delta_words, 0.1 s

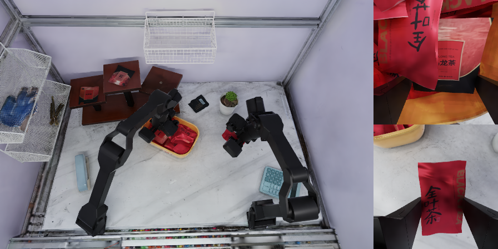R 209 835 400, -28 93 22, 65 1 76, 46. L -122 919 479, -23 97 3, -56 -11 -82, 74. Camera 967, 2 87 49, 100 -2 0

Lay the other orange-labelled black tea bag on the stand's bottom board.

R right 0 tipaway 0 close 5 L left 4 up 16 near 1 tipaway 6 cw 1 tipright 4 close 2
